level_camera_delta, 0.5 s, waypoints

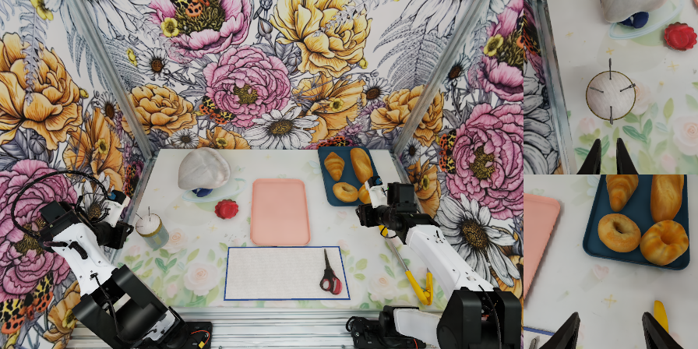R 346 746 472, -11 75 66, 99 0 17, 59. L -407 698 379, 16 80 58, 96 0 -27, 15. Camera 886, -1 76 65, 100 1 0

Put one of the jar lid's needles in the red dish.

R500500500500500500501 L509528519500501501501
